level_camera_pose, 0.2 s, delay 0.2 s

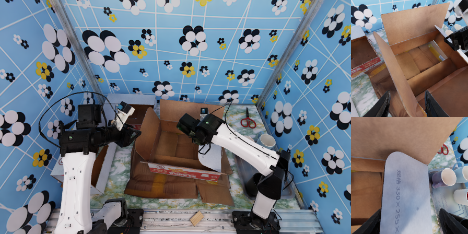R 156 629 426, 33 75 58, 94 -28 -17, 77. L -158 530 374, 57 60 56, 77 -16 -61, 46. Camera 886, 1 76 64, 100 -1 0
R539657356533575558594472483077 L460632343557560556577484439046

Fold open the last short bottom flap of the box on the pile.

R554644354499573568598513488049 L467634323574558534535509407052
